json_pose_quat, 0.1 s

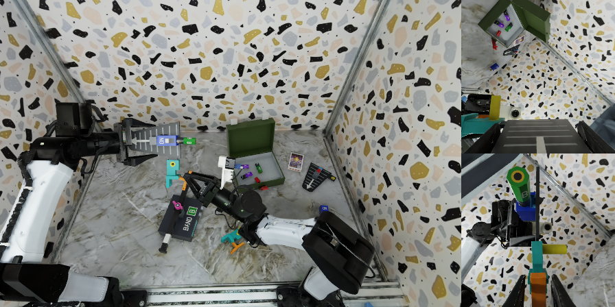R 261 51 332, 45 82 36, 71 -9 -70, 27. L 338 157 399, 43 -81 -40, 72 3 70, 77. Camera -119 -55 884, 64 -2 -77, -3 -100 0
{"right": {"position": [0.261, 0.051, 0.332], "rotation": [0.672, -0.564, -0.062, -0.476], "gripper": 0.027}, "left": {"position": [0.338, 0.157, 0.399], "rotation": [0.545, 0.692, 0.469, -0.060], "gripper": 0.077}}

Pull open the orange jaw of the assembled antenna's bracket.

{"right": {"position": [0.262, 0.050, 0.331], "rotation": [0.670, -0.565, -0.059, -0.478], "gripper": 0.021}, "left": {"gripper": 0.035}}
